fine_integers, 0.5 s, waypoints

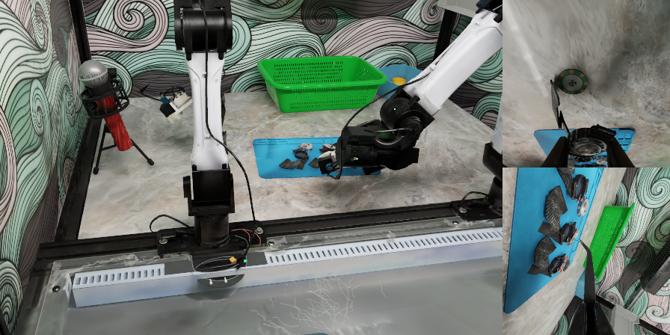R 175 -39 96, 94 -1 -35, 34 30 89, 8. L 320 256 83, -2 -20 -98, 99 -12 1, 36. Camera -662 364 557, 84 -17 -51, -18 -98 2
17514,-3863,9565,12032,16217,8183,847,32034,25635,8277,22438,19834,-2174,3573

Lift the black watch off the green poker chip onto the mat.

17601,-3665,9517,11992,16263,8157,0,32037,14756,9602,28444,11265,-3136,3066
